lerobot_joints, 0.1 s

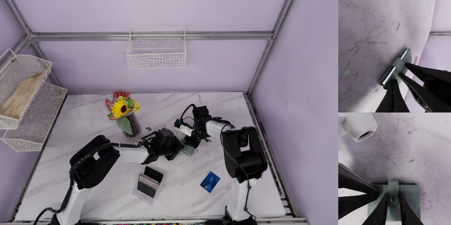R joints 12 111 69 -29 -20 -45, 390 -160 32, 22 40 -89, 87 -49 0, 20. L joints -48 128 75 12 6 -87, 359 -130 29, 43 -64 -64, 39 -50 77, 0. Camera -115 -65 882, 63 -1 -78, -2 -100 0
{"right_j1.pos": 11.7, "right_j2.pos": 110.6, "right_j3.pos": 68.9, "right_j4.pos": -29.0, "right_j5.pos": -19.8, "right_j6.pos": -45.0, "right_grip.pos": 21, "left_j1.pos": -48.0, "left_j2.pos": 127.5, "left_j3.pos": 75.3, "left_j4.pos": 12.1, "left_j5.pos": 6.1, "left_j6.pos": -87.4, "left_grip.pos": 0}

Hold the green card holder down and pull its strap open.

{"right_j1.pos": 11.7, "right_j2.pos": 109.3, "right_j3.pos": 69.7, "right_j4.pos": -29.8, "right_j5.pos": -21.6, "right_j6.pos": -45.0, "right_grip.pos": 13, "left_j1.pos": -48.0, "left_j2.pos": 127.6, "left_j3.pos": 75.9, "left_j4.pos": 10.2, "left_j5.pos": 5.3, "left_j6.pos": -87.5, "left_grip.pos": 1}
